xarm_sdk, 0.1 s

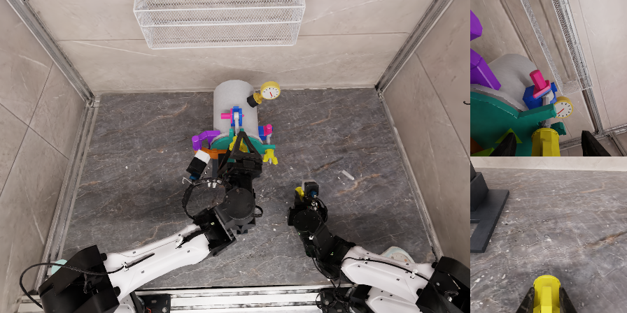R 287 -176 73, 90 -1 -43, 0 -100 1, 21. L 344 12 294, 100 0 3, -2 -38 92, 54. Camera 33 30 838, 45 -2 -89, -4 -100 0
right.set_servo_cartesian([287.3, -176.1, 73.5, 178.6, -64.8, 1.2])
right.set_gripper_position(193)
left.set_servo_cartesian([344.5, 12.0, 294.0, 88.4, -22.3, 90.6])
left.set_gripper_position(498)

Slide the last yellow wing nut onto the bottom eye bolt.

right.set_servo_cartesian([287.4, -176.2, 73.5, 178.6, -64.8, 1.1])
right.set_gripper_position(93)
left.set_servo_cartesian([343.4, 14.1, 291.7, 88.9, -23.2, 90.5])
left.set_gripper_position(509)
